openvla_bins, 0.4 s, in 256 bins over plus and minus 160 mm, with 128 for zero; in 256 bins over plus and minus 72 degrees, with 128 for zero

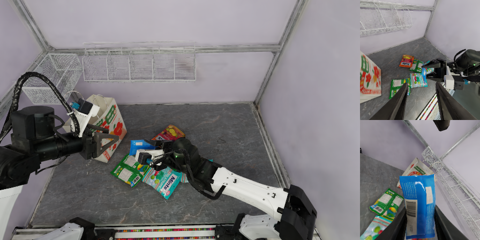R -124 100 673, -86 -26 45, 25 -97 -8, 47. L -215 46 559, 65 -14 75, 74 33 -58, 53. Camera 881, 0 -64 -77

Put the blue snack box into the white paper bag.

128 128 129 128 128 127 116 149 157 159 128 130 128 138
